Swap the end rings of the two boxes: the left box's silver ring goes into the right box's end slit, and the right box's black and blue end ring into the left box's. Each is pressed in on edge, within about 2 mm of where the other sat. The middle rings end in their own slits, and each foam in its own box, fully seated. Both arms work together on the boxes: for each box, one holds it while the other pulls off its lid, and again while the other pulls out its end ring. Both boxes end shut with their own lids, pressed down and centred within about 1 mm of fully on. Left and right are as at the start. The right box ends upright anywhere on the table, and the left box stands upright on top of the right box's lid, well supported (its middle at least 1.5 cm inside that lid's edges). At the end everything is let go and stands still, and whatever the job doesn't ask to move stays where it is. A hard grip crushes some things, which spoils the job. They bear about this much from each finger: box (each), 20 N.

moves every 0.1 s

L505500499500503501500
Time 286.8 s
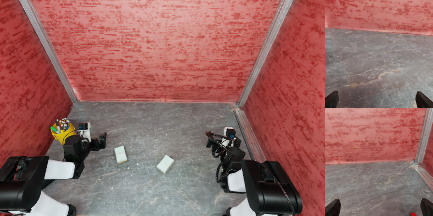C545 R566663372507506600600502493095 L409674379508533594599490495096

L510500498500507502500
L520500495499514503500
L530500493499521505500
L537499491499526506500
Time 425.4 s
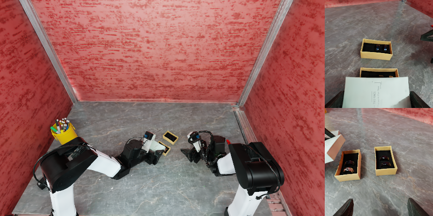C545 R525687369433541562568501573063 L488686367561543566577485438079

L502502502
hold
hold
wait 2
L503503504
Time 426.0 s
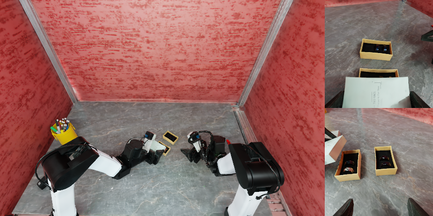C545 R525687369433541562568501573063 L489686367561543566577485438079

L505505506499499501500
L505505506
L504505505
L502507504
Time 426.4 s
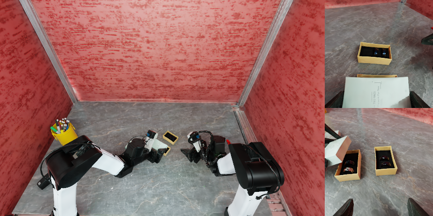C545 R525687369433541562568501573063 L491687369562542566577485438079

L502511504498499503500
L501510503498499503500
L501508503498499503500
L501509503498499503500
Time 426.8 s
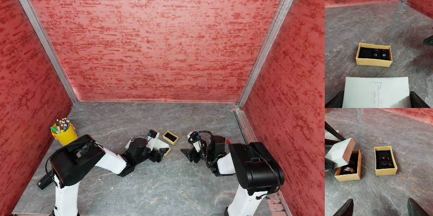C545 R525687369433541562568501573063 L493687371562542566577485438079

L500510502498499503500
L499512501497499504500
L497510500497499503500
L496508500498499503500
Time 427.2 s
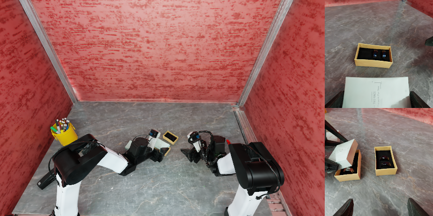C545 R525687369433541562568501573063 L494688371562543566577485438079

L496507499498499503500
L496508499498499503500
L496508499498499503500
L496508499498499503500
L496507499498499503500
L497505499
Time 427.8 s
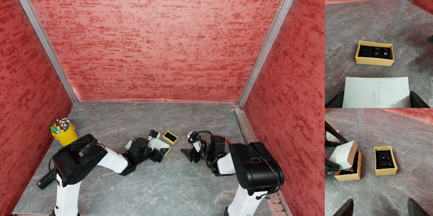C545 R525687369433541562568501573063 L493690371560545566578485439079

L498503499
hold
hold
hold
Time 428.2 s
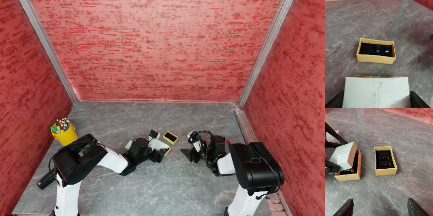C545 R525687369433541562568501573063 L493691371560546566578486439079

hold
L502499502
L504499503
L506500504
L508501504
L508502501499500501500
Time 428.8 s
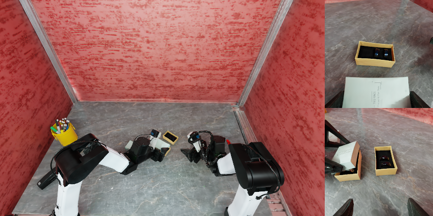C545 R525687369433541562568501573063 L494690372560546566578486439079

L509502499
L507502499498500502500
L505503500498500503500
L503504501497499503500
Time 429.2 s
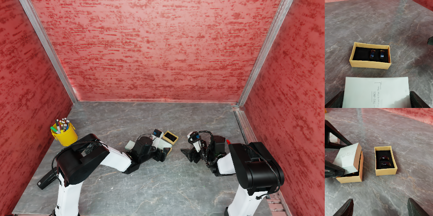C545 R525687369433541562568501573063 L497690372559547565578487439079

L502504501496499503500
L502505500496500503500
L502505500496500503500
L502504500496500504500
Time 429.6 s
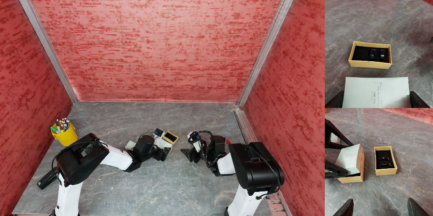C545 R525687369433541562568501573063 L497691373557551564579488439079

L503504500496500504500
L503504500497500503500
L503504499497500503500
L502504499497499504500
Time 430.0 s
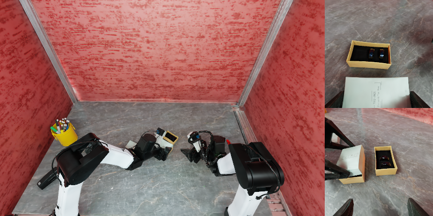C545 R525687369433541562568501573063 L498691373556554563579489440079

L503504500497499504500
L503505500497499504500
L503505500497499504500
L502507500497499505500
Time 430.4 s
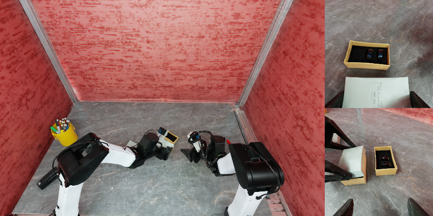C545 R525687369433541562568501573063 L500691373554557562580490440079

L502507500498500505500
L502506500498500505500
L502506500498500505500
L502506500498500505500
